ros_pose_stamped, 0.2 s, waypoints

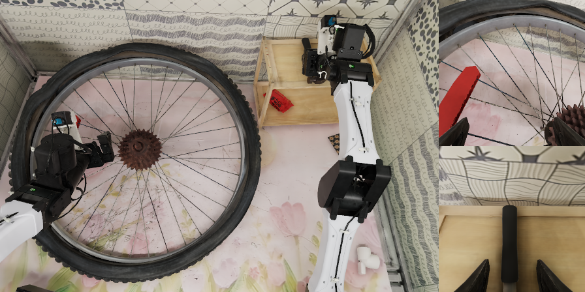R 648 -337 231, 79 8 -61, 10 -100 0, 54. L 393 253 174, 87 2 -49, 12 -98 18, 93. Camera 5 -56 881, 48 -3 -88, 2 -100 4
right_pose: {position: {x: 0.6478, y: -0.3369, z: 0.2315}, orientation: {x: -0.895, y: -0.042, z: -0.443, w: 0.023}}
right_gripper: {position: 0.0542}
left_pose: {position: {x: 0.3933, y: 0.2530, z: 0.1737}, orientation: {x: 0.859, y: 0.098, z: 0.501, w: 0.046}}
left_gripper: {position: 0.0930}

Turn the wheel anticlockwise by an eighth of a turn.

right_pose: {position: {x: 0.6314, y: -0.3343, z: 0.2765}, orientation: {x: -0.886, y: -0.044, z: -0.460, w: 0.028}}
right_gripper: {position: 0.0551}
left_pose: {position: {x: 0.3933, y: 0.2530, z: 0.1738}, orientation: {x: 0.859, y: 0.098, z: 0.501, w: 0.046}}
